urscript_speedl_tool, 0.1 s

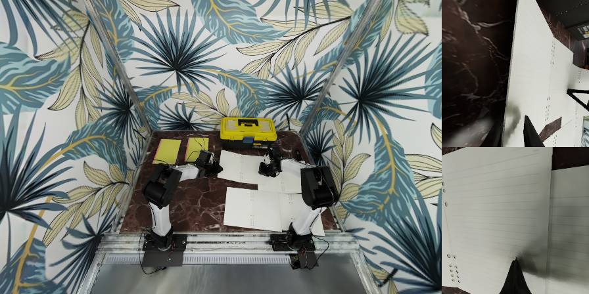R 252 887 512, -30 91 29, 93 35 -13, 0. L 2 868 520, 60 70 39, 75 -66 2, 25. Camera 906, 1 78 63, 100 -1 0

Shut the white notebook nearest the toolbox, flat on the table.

speedl(in_tool([0.000, 0.000, 0.000, 0.00, 0.00, 0.00]), a=5) # right
rq_move(254) # right
speedl(in_tool([0.000, 0.012, 0.005, -0.17, 0.01, -0.09]), a=5) # left
rq_move(213) # left
